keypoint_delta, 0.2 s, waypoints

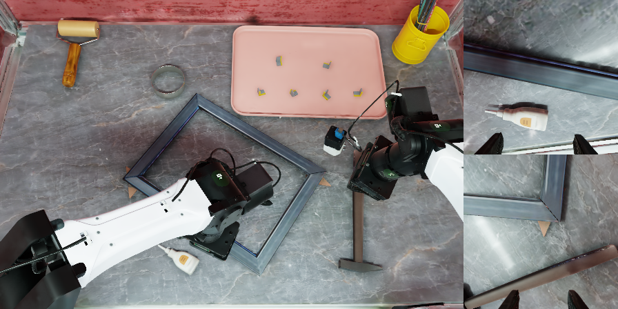R 257 731 271, -22 97 13, 50 0 86, 36. L -46 761 155, -14 99 -5, 90 11 -42, 56. Camera 836, 1 92 40, 100 -1 0

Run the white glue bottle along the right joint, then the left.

R500500500 L501503488470500482494494531
